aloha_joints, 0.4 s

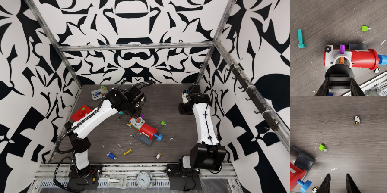R joints -7 81 83 -73 -8 -4, 302 -315 216, 33 9 -94, -1 -99 -10, 23. L joints -53 111 124 -82 -7 -19, 272 -18 252, 31 -19 -93, -52 -86 0, 31. Camera -133 -87 921, 62 1 -78, 0 -100 -2
[-0.917, 1.931, 2.171, -1.431, -0.129, -0.336, 0.35, -0.121, 1.414, 1.444, -1.271, -0.135, -0.066, 0.26]

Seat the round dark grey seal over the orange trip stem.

[-0.933, 1.913, 2.137, -1.397, -0.122, -0.318, 0.00, -0.121, 1.414, 1.444, -1.271, -0.135, -0.066, 0.25]
